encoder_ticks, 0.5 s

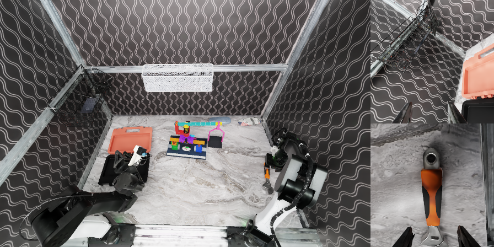R joints -29 107 77 -57 0 -13, 305 -476 61, 2 -2 -100, -28 -96 1, 52. L joints -37 80 13 81 -72 70, 295 285 220, 81 59 8, 38 -42 -83, 43. Camera -82 -44 870, 66 4 -75, 3 -100 -3
1718,3269,2923,1396,2047,1903,52,1622,2953,2199,2975,1226,2843,43

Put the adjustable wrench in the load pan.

1709,3272,2932,1372,2038,1888,53,1622,2953,2199,2975,1226,2843,44
